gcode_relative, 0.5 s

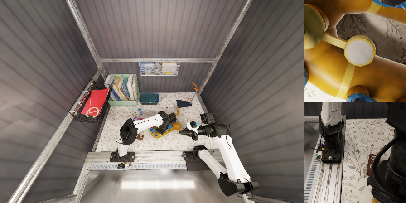R 94 -136 299, 1 96 -28, 100 -2 -2, 0. L 176 -29 115, 1 -1 -100, 77 -64 1, 14. Camera -125 54 897, 63 0 -77, -1 -100 -1

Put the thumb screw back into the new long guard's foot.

T2 G91 G1 X-0.8 Y-0.4 Z-2.7 A0.5 B-0.2 C-50.6 S0.0
